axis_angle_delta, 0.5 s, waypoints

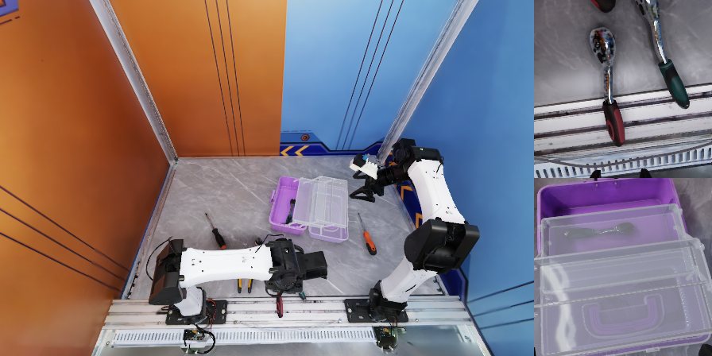R 350 -256 253, 25 63 -74, 93 -38 0, 93. L 51 13 143, 9 -5 -100, -12 -99 4, 22. Camera -142 63 873, 65 0 -76, -1 -100 -1

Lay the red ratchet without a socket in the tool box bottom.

right position: -0.1 0.0 -0.1; rotation: -0.92 -0.39 -0.06 0.5; gripper: 9.3
left position: 0.1 0.9 0.0; rotation: 0.94 -0.26 -0.23 1.5; gripper: 2.2
